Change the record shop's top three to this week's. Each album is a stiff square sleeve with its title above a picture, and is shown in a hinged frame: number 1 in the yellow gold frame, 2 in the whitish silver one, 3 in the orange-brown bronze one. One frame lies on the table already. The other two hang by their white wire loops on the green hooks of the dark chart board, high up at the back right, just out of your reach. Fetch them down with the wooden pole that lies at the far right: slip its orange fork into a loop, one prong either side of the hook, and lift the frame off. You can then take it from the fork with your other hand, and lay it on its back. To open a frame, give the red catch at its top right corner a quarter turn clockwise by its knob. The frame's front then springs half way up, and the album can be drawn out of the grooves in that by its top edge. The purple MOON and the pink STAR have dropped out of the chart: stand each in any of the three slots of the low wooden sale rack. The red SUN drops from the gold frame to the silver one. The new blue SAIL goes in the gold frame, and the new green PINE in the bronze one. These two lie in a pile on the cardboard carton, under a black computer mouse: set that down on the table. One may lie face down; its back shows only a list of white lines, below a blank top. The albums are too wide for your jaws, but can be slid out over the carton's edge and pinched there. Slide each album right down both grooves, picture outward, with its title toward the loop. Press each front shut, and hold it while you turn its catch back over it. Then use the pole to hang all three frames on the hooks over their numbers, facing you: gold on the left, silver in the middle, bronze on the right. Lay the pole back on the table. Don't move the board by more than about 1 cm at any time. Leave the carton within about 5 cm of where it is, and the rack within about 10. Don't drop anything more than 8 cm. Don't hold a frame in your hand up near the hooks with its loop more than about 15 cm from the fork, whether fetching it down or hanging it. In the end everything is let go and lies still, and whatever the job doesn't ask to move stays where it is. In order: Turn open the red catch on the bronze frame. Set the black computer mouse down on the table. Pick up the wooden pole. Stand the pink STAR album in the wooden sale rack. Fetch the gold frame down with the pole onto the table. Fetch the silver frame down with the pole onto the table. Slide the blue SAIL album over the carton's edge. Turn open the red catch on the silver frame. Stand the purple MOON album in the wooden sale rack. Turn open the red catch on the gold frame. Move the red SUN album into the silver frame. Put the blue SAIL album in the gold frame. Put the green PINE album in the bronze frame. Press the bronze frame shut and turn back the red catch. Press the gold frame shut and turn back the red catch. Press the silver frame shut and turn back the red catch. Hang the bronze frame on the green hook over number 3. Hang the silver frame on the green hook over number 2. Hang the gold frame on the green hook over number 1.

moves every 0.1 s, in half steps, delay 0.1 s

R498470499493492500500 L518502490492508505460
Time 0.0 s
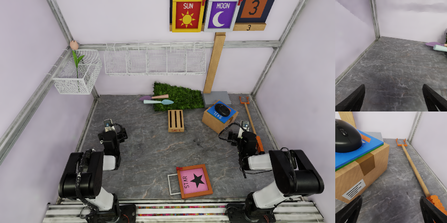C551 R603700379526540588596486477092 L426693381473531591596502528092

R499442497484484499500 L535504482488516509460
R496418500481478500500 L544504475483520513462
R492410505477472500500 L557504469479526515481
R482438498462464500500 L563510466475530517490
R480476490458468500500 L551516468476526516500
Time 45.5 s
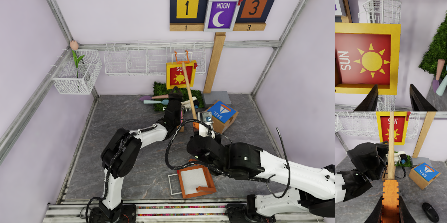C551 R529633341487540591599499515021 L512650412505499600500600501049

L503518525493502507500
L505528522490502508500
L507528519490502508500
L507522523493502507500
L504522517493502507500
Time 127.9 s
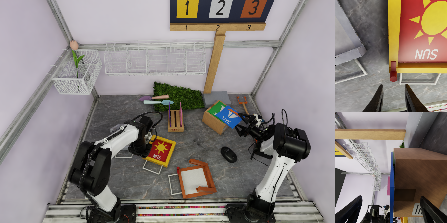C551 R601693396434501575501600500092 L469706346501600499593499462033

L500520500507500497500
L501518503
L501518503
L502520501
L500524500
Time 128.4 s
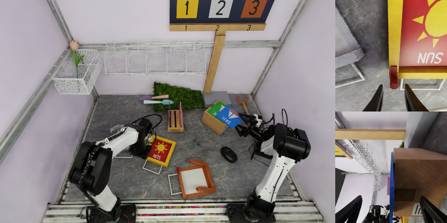C551 R601693396434501575501600500092 L469709346502600501593498462033

L499520497
L499516497
L499512497
L499512497
L498512496
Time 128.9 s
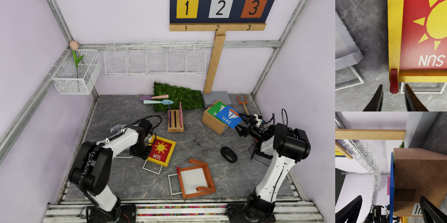C551 R601693396434501575501600500092 L469711347503600502593498462033

L498510496
L501506498
hold
L500502500500500500466
L501502498500500500466
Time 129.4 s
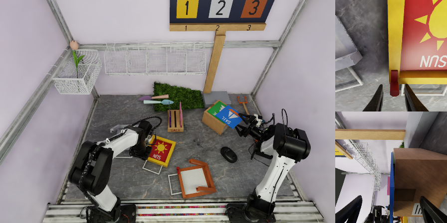C551 R601693396434501575501600500092 L469712346503600503593498462023

L499502497497500501487
L499500497497500501488
L499500497497500501488
L499500497499500502488
L500500500499528502490
L500500500501554503490
L500500500501582503490
L500500500501598506490
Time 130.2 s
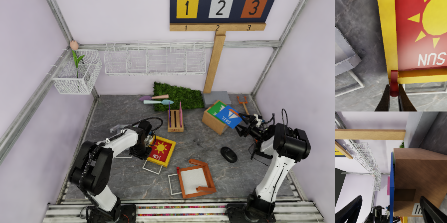C551 R601693396434501575501600500091 L469712346503600502587498450012

L500500500501608506490
L500500500503612507490
L500500500503616507490
L500500500503616507490
L497500501505618508490
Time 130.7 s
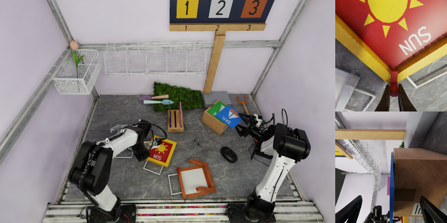C551 R601693396434501575501600500091 L469712346504600501541499409012

L497500501505618508490
L496500502504618509490
L494500501505618510490
L494500501505586508490
L494500501503554507490
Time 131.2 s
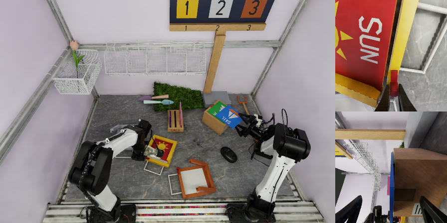C551 R601693396434501575501600500091 L469712345504600501475502403012

L494500501503528507490
L494500501501516506490
L494500501501508506490
L494500501501506506490
L494500501501502506490
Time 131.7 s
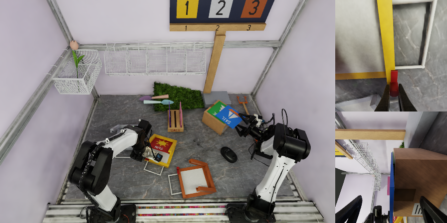C551 R601693396434501575501600500091 L469712345504600501459503409012

L494500501
L494500501
L494500501
L494500501
L496500502
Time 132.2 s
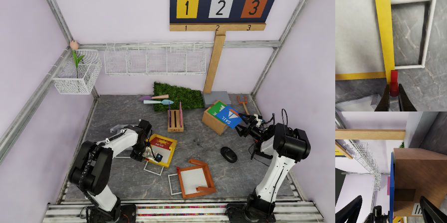C551 R601693396434501575501600500091 L469712345503600501458503409012

L494502501
L494502501
L496502500
L496502500
L496502500501500503530
L496502500501500503530
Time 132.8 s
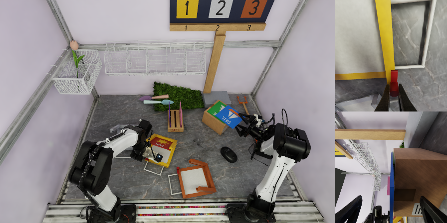C551 R601693396434501575501600500091 L469712345501600502457502410015

L501500498499500497523
L513496494497500489500
L518496494497500489500
L518496494497500489500
L514470492497500489500
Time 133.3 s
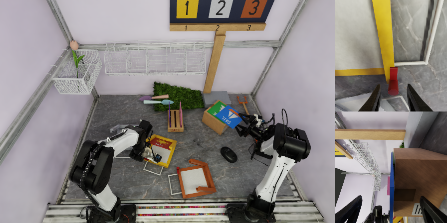C551 R601693396434501575501600500091 L467713346497600503457501410041

L509444489498500492500
L504418482504500493500
L502400478510500492500
L508412476515498491500
L515430479521498489500
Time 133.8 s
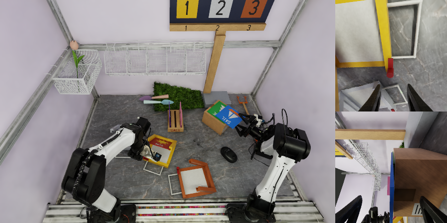C551 R601693396434501575501600500091 L467702343501600505457505410041

L529454495527496486500
L536472506534496483500
L541484518539494482500
L547484534548492480500
L550478545553490479500
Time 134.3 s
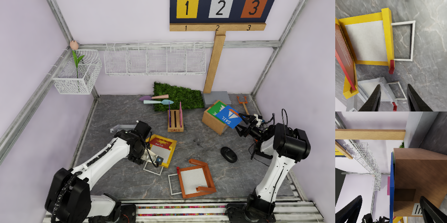C551 R601693396434501575501600500091 L472696339509597521458523412041

L551472550557490476500
L538470549545490481500
L535468550542490481500
L536466548540490480500
L536470541539492482500
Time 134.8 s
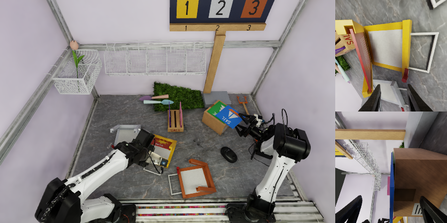C551 R601693396434501575501600500091 L478696342517590540462543418041

L527470536533492485500
L525466536531492484500
L523466535531492484500
L525468532531492484500
L527466533531492484500
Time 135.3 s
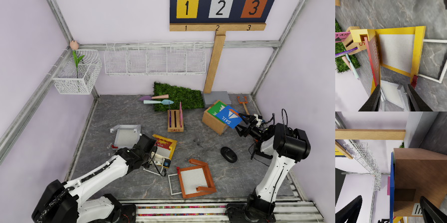C551 R601693396434501575501600500091 L483695345521582553466557425041

L527466533531492484500
L520466532528492485500
L515466528523494486500
L512466526519494488500
L511466523516494489500
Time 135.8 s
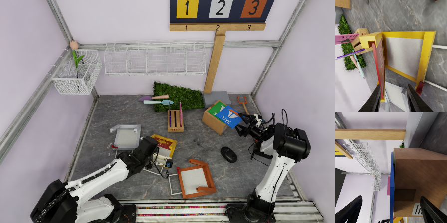C551 R601693396434501575501600500091 L485695346524577559468564430041

L509470520515494491500
L509472520514494492500
L507476516511496493500
L505484510508498495500
L503490507
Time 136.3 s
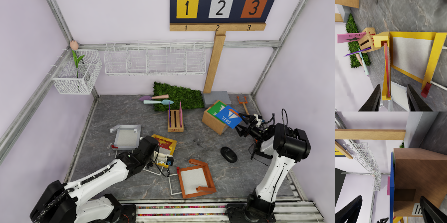C551 R601693396434501575501600500091 L486692348525573564472569433041

L502494504
hold
hold
hold
L508510510499498502500
L515518521499496502500
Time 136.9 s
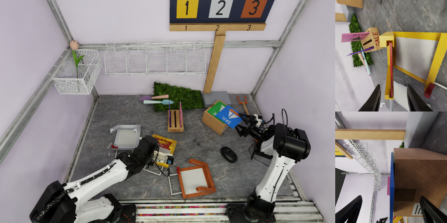C551 R601693396434501575501600500091 L487691349525571565473570434041

L515518521
L515514526
L516502527504496498500
L517504529504496498500
L513500525
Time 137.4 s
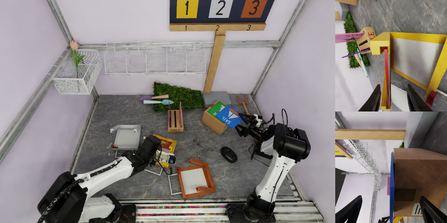C551 R601693396434501575501600500091 L488696352523573564472568432041

L512500522
L510498522
L510502522
L510506522
L508504521
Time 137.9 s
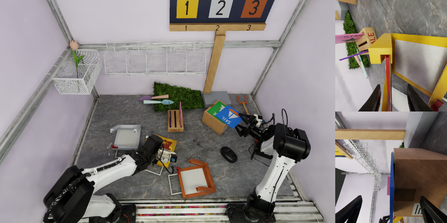C551 R601693396434501575501600500091 L490698354522573565473569433041

L507500519
L505496515
L503494514
L503494511
L503496511
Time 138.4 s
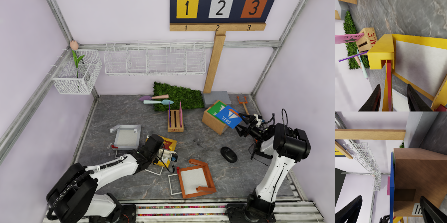C551 R601693396434501575501600500091 L491699355523572565473569433041

L503496511
L502496508
L500498504
hold
hold
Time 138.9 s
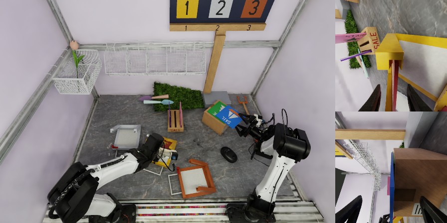C551 R601693396434501575501600500091 L491698357522572566474570433041

hold
hold
L501502498500500500460
L500502500500500500460
L500502500500500500481
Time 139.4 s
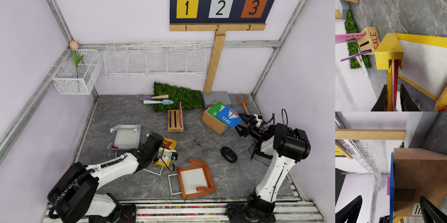C551 R601693396434501575501600500091 L491698357522572566474570433011

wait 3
L494484482
L489466465
L482446446
L476434433
L470432430
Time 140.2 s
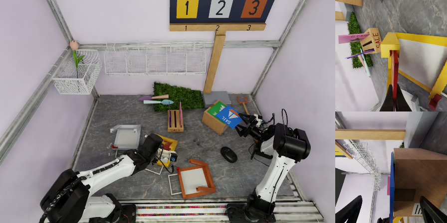C551 R601693396434501575501600500091 L490694354523571566473570434003

L467434428
L464434428496494502497
L463436427495494504497
L456436426495494504497
L452436426494492506497
